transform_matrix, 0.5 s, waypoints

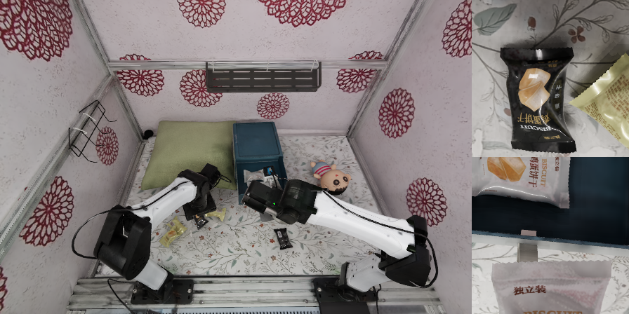R 203 -59 250, 54 -3 -84, 13 -98 13, 42. L 250 195 99, 10 9 -99, 40 -92 -4, 62. Camera -128 58 885, 64 0 -77, -1 -100 -1
right matrix: 0.828 0.131 0.545 0.203 0.178 -0.983 -0.034 -0.059 0.531 0.125 -0.838 0.250; gripper: 0.042
left matrix: 0.912 0.397 0.102 0.250 0.390 -0.917 0.087 0.195 0.128 -0.040 -0.991 0.099; gripper: 0.062

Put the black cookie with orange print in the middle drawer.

right matrix: 0.836 0.020 0.549 0.294 0.135 -0.976 -0.170 -0.070 0.532 0.216 -0.819 0.278; gripper: 0.040
left matrix: 0.876 0.461 0.140 0.251 0.454 -0.887 0.081 0.198 0.161 -0.007 -0.987 0.101; gripper: 0.063
